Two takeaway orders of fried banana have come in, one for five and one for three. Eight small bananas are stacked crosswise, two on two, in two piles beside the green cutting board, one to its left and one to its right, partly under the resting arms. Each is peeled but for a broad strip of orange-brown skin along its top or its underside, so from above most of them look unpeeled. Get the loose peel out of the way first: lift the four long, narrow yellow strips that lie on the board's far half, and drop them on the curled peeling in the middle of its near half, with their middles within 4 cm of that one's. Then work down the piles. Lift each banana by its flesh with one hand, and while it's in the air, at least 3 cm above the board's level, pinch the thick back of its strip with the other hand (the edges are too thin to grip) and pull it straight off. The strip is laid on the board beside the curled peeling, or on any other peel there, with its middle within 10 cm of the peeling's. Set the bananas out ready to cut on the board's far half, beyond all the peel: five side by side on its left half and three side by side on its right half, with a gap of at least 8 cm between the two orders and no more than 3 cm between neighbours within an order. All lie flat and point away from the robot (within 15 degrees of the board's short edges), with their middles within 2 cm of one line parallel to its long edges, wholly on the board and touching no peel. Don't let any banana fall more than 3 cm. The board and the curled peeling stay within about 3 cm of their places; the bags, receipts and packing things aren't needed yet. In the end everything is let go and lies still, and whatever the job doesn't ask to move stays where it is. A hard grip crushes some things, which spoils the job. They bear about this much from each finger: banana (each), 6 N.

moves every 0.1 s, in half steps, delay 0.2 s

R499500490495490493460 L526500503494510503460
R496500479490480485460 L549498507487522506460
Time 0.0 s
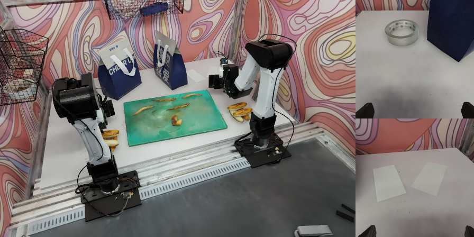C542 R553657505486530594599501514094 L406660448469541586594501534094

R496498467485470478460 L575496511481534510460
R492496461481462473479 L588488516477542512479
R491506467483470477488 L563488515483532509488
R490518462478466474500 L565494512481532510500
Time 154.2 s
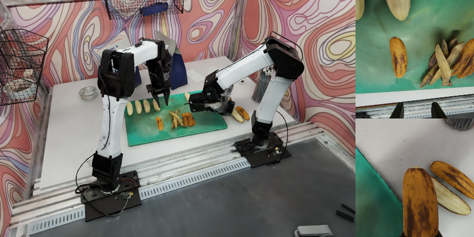C542 R550660440536568563589495455025 L483652438514597480596492527031

R442484513521452480500
R441486510521452480500
R442486508521450480500 L514492508502496492500
R442488508522450478500 L529482517506494485500
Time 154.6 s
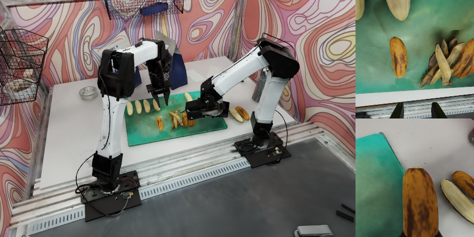C542 R541659441524559577597489478025 L483652438514597480596492527031

R445488507522450478500 L551468532511488474500
R445490507523450476500 L568454546516484465500
R443490506523450476500 L583444552519482460500
R444488505523454481500 L587444545516484461500
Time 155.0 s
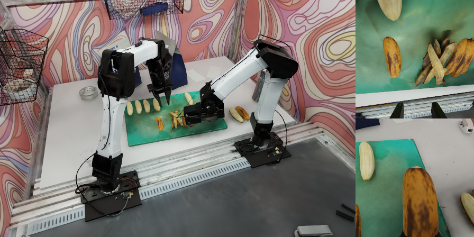C542 R535658441512553584598481498025 L486650441522596483594484530031

R453486505520464486500 L575456534512488468500
R454484504518466489500 L570462522508490474500
R457480503516470493500 L563468515508492479500
R458480501515470495500 L559468513507494483500
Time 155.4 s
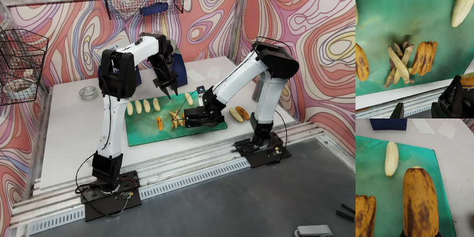C542 R528659442499546589594470517025 L497644445536593490588469535031

R462480501515476497500 L553468512507494483500
R464482502515478497500 L547470511508496486500
R467480502513480498500 L539474509506496490500
R469480501512482500500 L534474508505496491500
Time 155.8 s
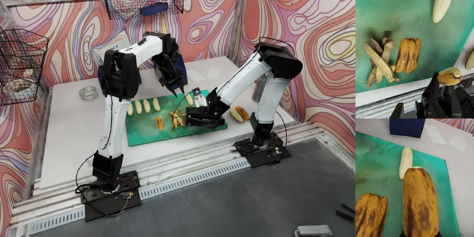C542 R525659442491543590590465526025 L502643446540591492587465536031

R469478501511482502500 L534474508505498491500
R470480499511484502500 L532478505505498491500
R472480500511484502500 L531480502504498493500
R475480499509488505500 L526480503504498493500
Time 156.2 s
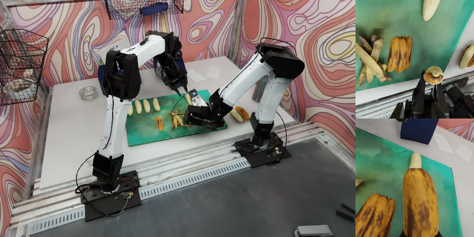C542 R522659442484541590585459534025 L506641446541591493586464536031

R481480501508492507500 L521480508504498493500
R484480500507496508500 L516482509504498493500
R488482500506498510500 L514482508504500493500
R491482499504500509500 L513484505504500493500
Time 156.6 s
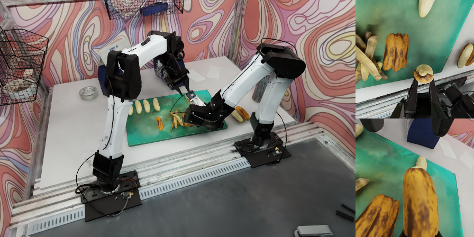C542 R520659442481540590583458536025 L507641445541591493586464537031

R493482500504500509500 L513484505504500493500
R493484500504500509500 L511486504504500493500
R495488501503500506500 L510488506503500495500
R497496501 L507490504
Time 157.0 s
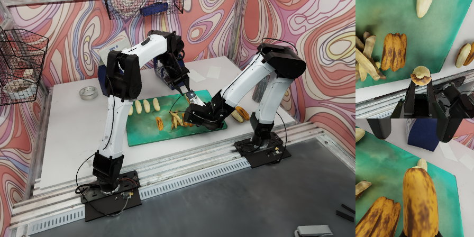C542 R520657442480539590584459536025 L508640445542590493585463537031

L505492503
hold
L499504497
L498504499
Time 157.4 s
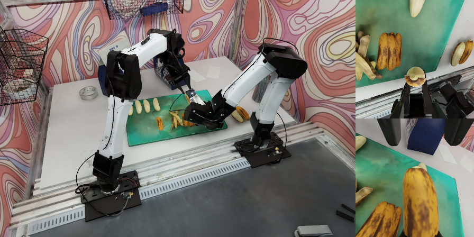C542 R519656442479537590585461536025 L509638446544590495584461536031

L498504499
L498504499
L498504499
L498504499
L498504499
L498504499
L498504499
L498504499
L498504499
L498504499
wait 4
L508512493495502497500
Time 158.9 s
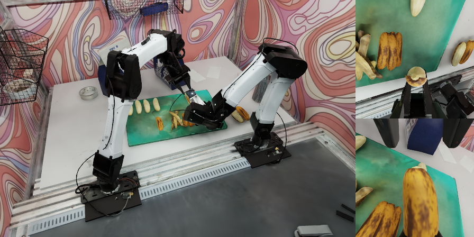C542 R519656442479537590585460536025 L509639446544590494585461536031

L516524484490506494500
L525534477484508491500
L530534476484510488500
L528526479486510488500
L526516483491510488500
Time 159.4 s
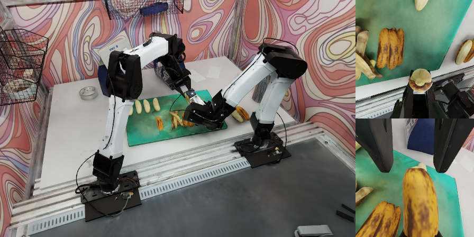C542 R519656442479537590585460536025 L511644443545588487584462538031

L519510490494508490500
L516508496498506492500
L514510499497506494500
L513512501499506495500
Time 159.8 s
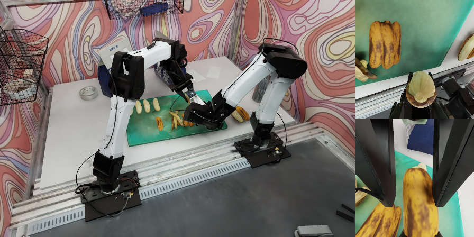C542 R519657442479537590585460536025 L513648442548586482584461538031

L513514501499506495500
L512506503500506496500
L512500500501506494500
L510494499501504494500
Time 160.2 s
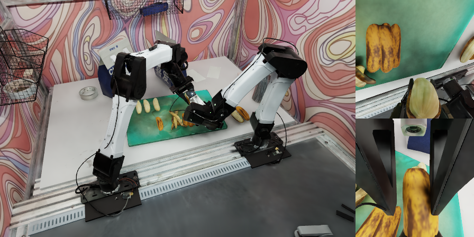C542 R519657442480537590585460536025 L514651442548585480584461538031

L509492501503504495500
L507492500
L505492499
L505492499
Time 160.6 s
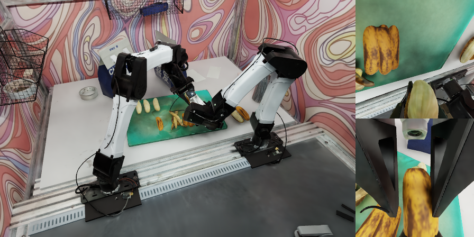C542 R519657442480537590584460536025 L515651442549585479584460537031

L504492500
L503492499
L502494501
L502494501
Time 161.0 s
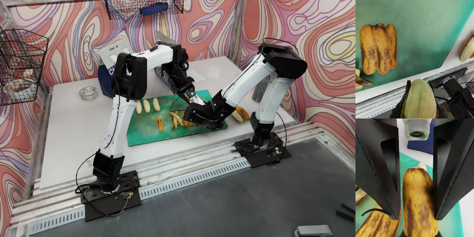C542 R519657442480537590584460536025 L515651442550584479584459536031

L499494502
L499494502
L501494503
L501494503
L499494502
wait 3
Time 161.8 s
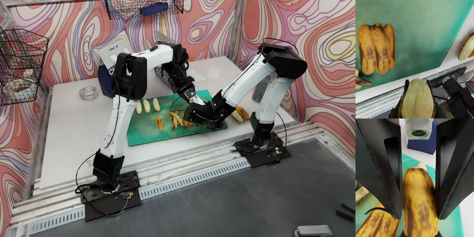C542 R519657442480537590584460536025 L516650442550584480584459536031

L498496499505496503500
L497494501509494505500
L496492500517490507500
L493488500520488509500
L492488502518488508500
L494490510513490505500
L494498510509492505500
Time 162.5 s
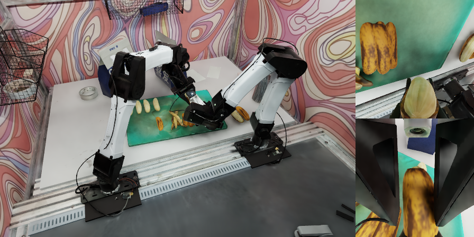C542 R519657442480537590584460536025 L515649441549586487584458535031

L493504508504494505500
L494504503502494504500
L493504500502494504500
L495502501
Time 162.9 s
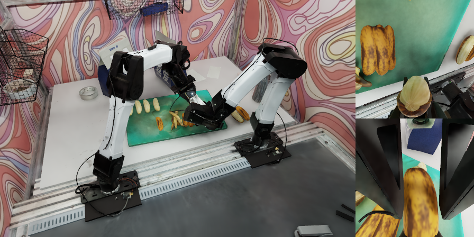C542 R519657442480537590584460536025 L515649442548587489584459536031

L496494502
L501492503
L500496500
hold
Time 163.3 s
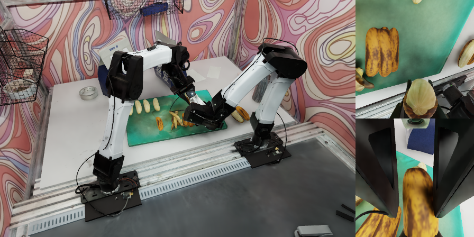C542 R519657442480537590584460536025 L514649442547588491584459537031

hold
hold
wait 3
L500500500500502500490
L500500500500502500490
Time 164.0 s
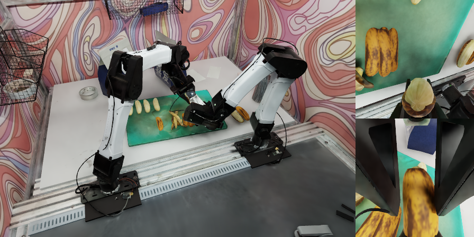C542 R519657442479537590584460536025 L514649442547588491583459537029

L500500500500502500494
hold
hold
hold
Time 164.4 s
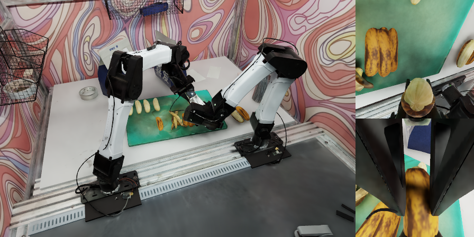C542 R519657442479538590584460536025 L515649442547588491583459537020

L502500501500500500493
L502500501500500500493
hold
hold
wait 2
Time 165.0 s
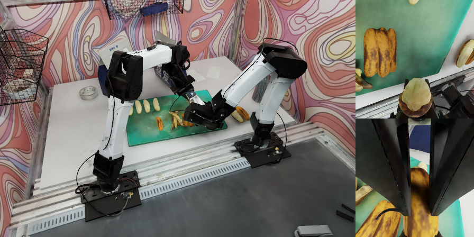C542 R519657442479538590584460536025 L515649442547588491583459536017

L498496499
L498496499
hold
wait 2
L498494496494502499500
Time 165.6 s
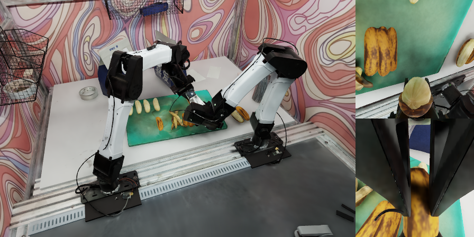C542 R519657442479538590585460536025 L515649442547588491584459536016

L496490495490506497500
L491480492485508494500
L488486489479510492500
L469478501486504496500
L456466512496498502500
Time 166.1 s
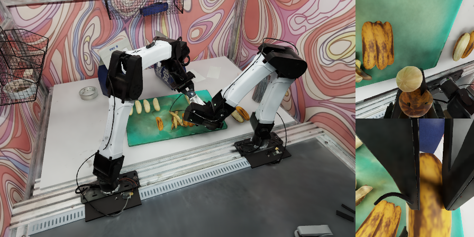C542 R519657442480538590584460536025 L514642442549586487584458534016

L462472510
L446490506502498513500
L427508499501500522500
L428514497501502522500
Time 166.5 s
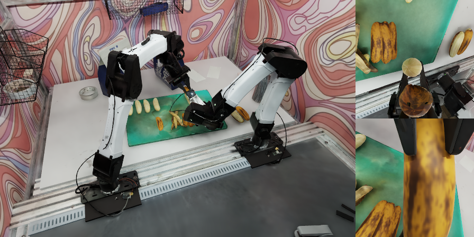C542 R519657442480538590584460536025 L509638444548587488584458535016

R501500510494502503500 L421524489499504525500
R502502520486506504500 L419536481497508529500
R503502527481508505500 L411546474497510533500
R500502521481504505500 L426538480498508527500
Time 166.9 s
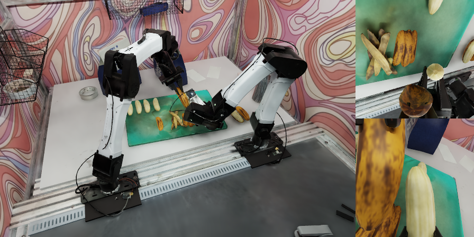C542 R521657444482539590585461534025 L498642443536592486589470533016

R493500524475504507500 L429542480497510529500
R489498531469504510500 L431546479499510530500
R491498536466508511500 L430554473497512533500
R491500543461508512500 L444566472499512534500
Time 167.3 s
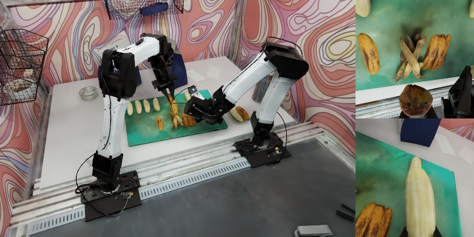C542 R522658448486547587588464533025 L490648440524596483594482530016

R492506546454508512500 L463572476502512533500
R493508552449508512500 L478552485504508525500
R492508551446508513500 L490528494505504515500
R489510547445506515500 L495510501505502507500
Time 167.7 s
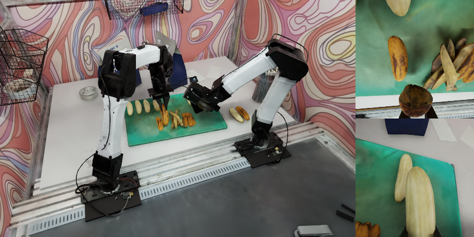C542 R525658460493563577593477527025 L483658435507597479597498525016

R490518545445504512500 L491508499
R493522544443504511500 L490506497
R491522543442504513500 L493506496
R488530532449502512500 L493506496
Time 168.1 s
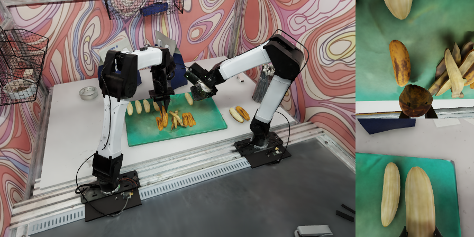C542 R526659469496578563597487522025 L483659436506598481597499524016

R487538515459500511500 L496504495
R487544502467496509500
R485532498476494509500
R483520502485496510500 L500496500
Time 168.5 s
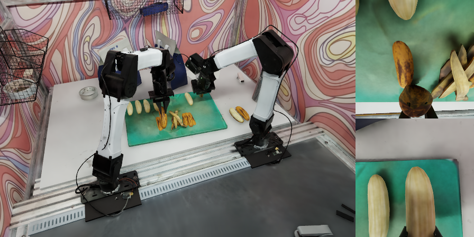C542 R527666474497589545598494518025 L482660435504598480597501523016

R479512504492496509500
R479514504495494509500
R480516507498496508500
R481516505498496508500
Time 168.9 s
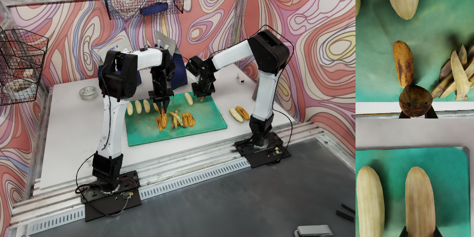C542 R527668474496591541598496519025 L482659435504598481597500524016

R485520503498496508500
R488522500496496507500
R488520500497496505500
R487512502497496505500
